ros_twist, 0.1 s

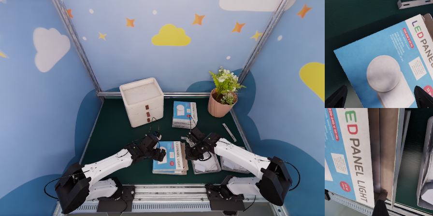R 162 -98 108, -1 37 -93, 1 -93 -37, 0. L 203 75 104, 38 -44 -81, -44 -86 26, 91. Camera -127 59 897, 65 -1 -76, 0 -100 1

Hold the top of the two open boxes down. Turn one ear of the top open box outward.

right_twist: {linear: {x: -0.003, y: 0.017, z: -0.035}, angular: {x: 0.00, y: 0.00, z: 0.00}}
right_gripper: {position: 0.000}
left_twist: {linear: {x: -0.028, y: 0.012, z: -0.087}, angular: {x: 0.01, y: 0.00, z: -0.02}}
left_gripper: {position: 0.093}
